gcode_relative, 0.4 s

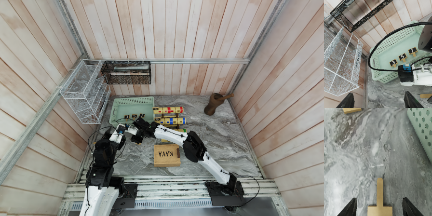R 314 252 68, 16 62 -76, 97 -26 0, 57. L 246 305 271, 97 5 -25, -10 -83 -56, 62. Camera -118 62 904, 63 -1 -77, -2 -100 0

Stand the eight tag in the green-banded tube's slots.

T1 G91 G1 X3.9 Y9.0 Z-28.3 A0.0 B0.0 C0.0 S40.3
T2 G91 G1 X0.0 Y0.0 Z0.0 A0.0 B0.0 C0.0 S61.6
